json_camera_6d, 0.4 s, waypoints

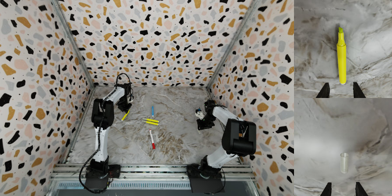R 393 220 884, -2 64 76, 98 -13 14, 33. L -175 107 968, -5 69 72, 89 36 -28, 32. Camera 875, 1 -64 -77
{"right": {"position": [0.393, 0.220, 0.884], "rotation": [-0.188, -0.753, 0.630, 0.982, -0.131, 0.136], "gripper": 0.033}, "left": {"position": [-0.175, 0.107, 0.968], "rotation": [0.454, -0.625, 0.635, 0.889, 0.358, -0.285], "gripper": 0.032}}

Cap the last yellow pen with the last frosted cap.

{"right": {"position": [0.395, 0.241, 0.914], "rotation": [-0.216, -0.760, 0.613, 0.976, -0.161, 0.145], "gripper": 0.033}, "left": {"position": [-0.175, 0.130, 0.997], "rotation": [0.454, -0.628, 0.632, 0.890, 0.357, -0.284], "gripper": 0.033}}
